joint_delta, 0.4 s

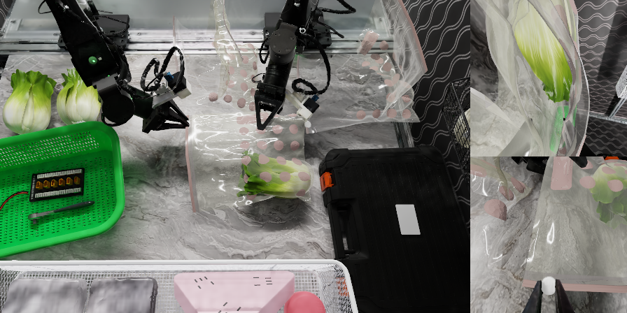R joints 28 107 60 -10 -40 -62, 316 -10 72, 6 77 -64, 97 11 23, 14. L joints -23 93 10 63 -4 -89, 332 182 77, 90 -29 -33, 30 -15 94, 36. Camera 677 113 716, -38 0 -92, 1 100 0

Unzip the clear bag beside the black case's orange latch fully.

R485558574456487472495 L500502498505497501495
